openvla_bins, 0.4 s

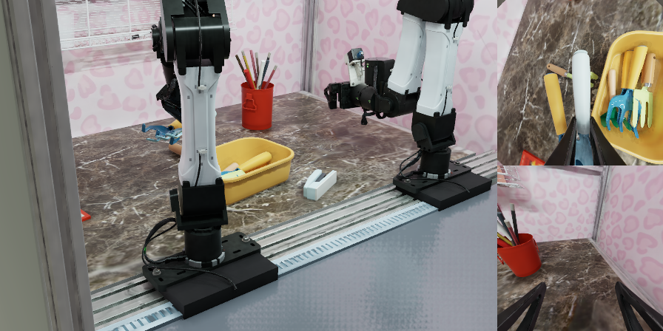R 256 -204 1561, -33 -26 91, 94 -16 29, 97. L -130 -97 1270, 6 59 81, 85 39 -35, 16. Camera 562, 1 -92 -40

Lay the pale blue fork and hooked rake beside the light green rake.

128 128 128 128 128 128 255 89 138 140 132 77 103 0
